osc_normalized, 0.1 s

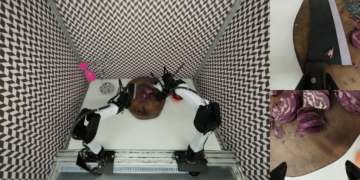R 400 -137 154, 29 24 -93, 63 -77 0, 93. L 404 135 100, 71 -13 -69, -12 -99 5, 31. Camera -112 46 882, 62 2 -78, 1 -100 -2

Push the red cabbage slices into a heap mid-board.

[-0.005, 0.019, 0.000, 0.000, 0.000, 0.000, -1.00, 0.000, 0.000, 0.000, 0.000, 0.000, 0.000, 1.00]
